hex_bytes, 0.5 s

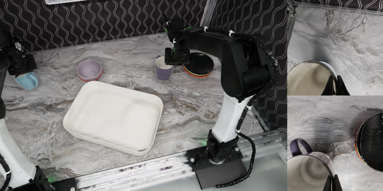R 140 623 592, 0 91 42, 100 2 -5, 5. L -509 618 555, -21 82 53, 93 0 37, 9. Camera 723, 0 84 55, 100 0 0

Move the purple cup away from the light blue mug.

9809068C173780196FFFF728B3F7B66307DFA04FFF
